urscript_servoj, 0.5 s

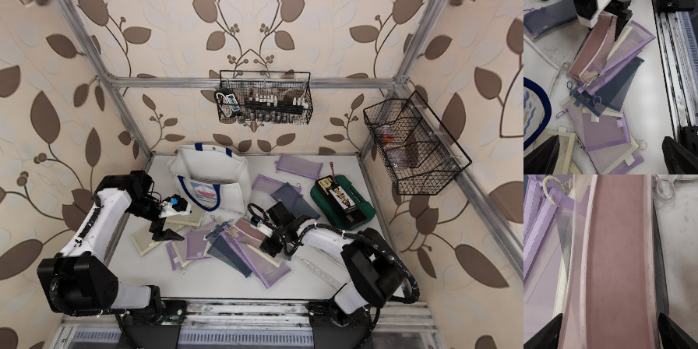R joints 39 89 45 -23 -10 -20, 239 -73 52, 20 39 -90, 88 -48 -1, 83. L joints 4 81 73 -88 42 97, 222 208 216, -2 -66 -75, -100 2 1, 93. Camera -122 -57 896, 63 1 -78, 1 -100 -1
servoj([0.6779, 1.5448, 0.7937, -0.4012, -0.1725, -0.3519]) # right
rq_move(28) # right
servoj([0.0649, 1.4112, 1.2770, -1.5350, 0.7322, 1.6876]) # left
rq_move(1) # left

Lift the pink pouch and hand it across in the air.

servoj([0.6693, 1.4911, 0.8391, -0.3672, -0.2261, -0.3511]) # right
rq_move(92) # right
rq_move(0) # left
